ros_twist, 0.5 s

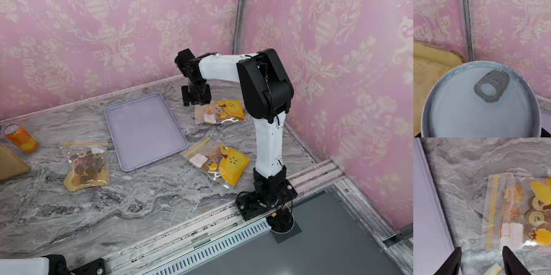R 419 -226 112, 38 -5 -92, -23 -97 -4, 50. L 343 329 490, 86 37 -34, 40 -91 3, 73. Camera -200 -9 712, 58 -25 -78, -40 -92 -1

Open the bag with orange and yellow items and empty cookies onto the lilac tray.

right_twist: {linear: {x: 0.000, y: -0.002, z: -0.002}, angular: {x: -0.02, y: 0.01, z: -0.03}}
right_gripper: {position: 0.050}
left_twist: {linear: {x: 0.004, y: 0.191, z: -0.001}, angular: {x: 0.00, y: 0.01, z: 0.53}}
left_gripper: {position: 0.060}
